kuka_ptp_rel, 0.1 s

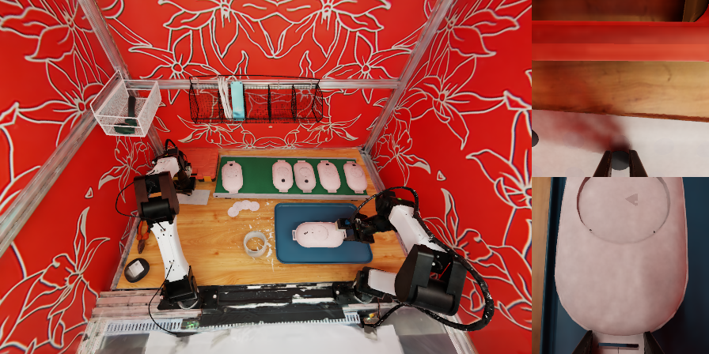R joints -17 70 44 -67 -30 -109, 184 -269 94, 11 50 -86, 99 -1 12, 37. L joints 11 126 97 -54 2 11, 437 387 21, 12 -1 -99, 1 -100 1, 16. Camera -150 61 856, 63 -4 -78, -3 -100 2

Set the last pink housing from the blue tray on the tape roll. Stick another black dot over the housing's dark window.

R: PTP_REL {A1 2.03, A2 -1.79, A3 1.60, A4 -1.42, A5 -0.60, A6 3.88}
R: GRIP(24.1)
L: PTP_REL {A1 -0.23, A2 -1.18, A3 -1.35, A4 -0.06, A5 -0.10, A6 -0.63}
L: GRIP(11.9)
